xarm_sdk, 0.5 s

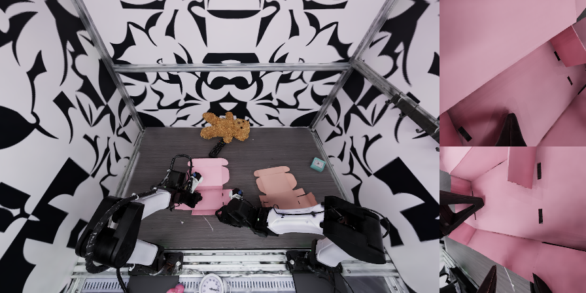R 176 54 37, 33 60 -73, -7 -76 -65, 36. L 257 153 17, 22 -56 -79, -53 -76 39, 0. Camera -48 65 802, 62 -1 -78, -1 -100 0
right.set_servo_cartesian([175.9, 54.5, 36.8, -138.4, -11.8, -15.7])
right.set_gripper_position(326)
left.set_servo_cartesian([257.3, 153.3, 16.8, 153.8, -27.7, -22.0])
left.set_gripper_position(0)

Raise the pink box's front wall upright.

right.set_servo_cartesian([178.3, 61.6, 45.1, -135.9, -12.0, -16.0])
right.set_gripper_position(325)
left.set_servo_cartesian([246.8, 158.1, 7.1, 154.5, -24.3, -22.2])
